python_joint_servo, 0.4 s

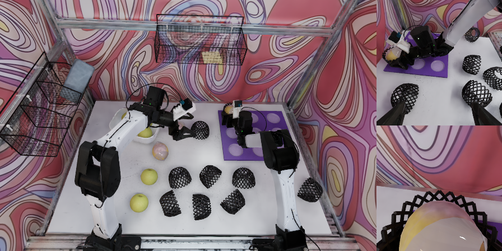R joints 10 143 86 40 0 1, 636 -194 45, 94 16 -29, 17 -99 0, 89. L joints -18 109 93 -36 55 45, 398 28 229, 9 -89 -45, -99 -11 2, 84. Camera -121 54 886, 62 -2 -78, 1 -100 3
right.servo_j([0.171, 2.488, 1.496, 0.701, -0.005, 0.017])
right.gripper.move(0.089)
left.servo_j([-0.323, 1.899, 1.615, -0.627, 0.952, 0.790])
left.gripper.move(0.084)

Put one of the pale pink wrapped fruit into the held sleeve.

right.servo_j([0.171, 2.518, 1.495, 0.726, -0.009, 0.016])
right.gripper.move(0.078)
left.servo_j([-0.324, 1.850, 1.556, -0.599, 0.852, 0.657])
left.gripper.move(0.090)
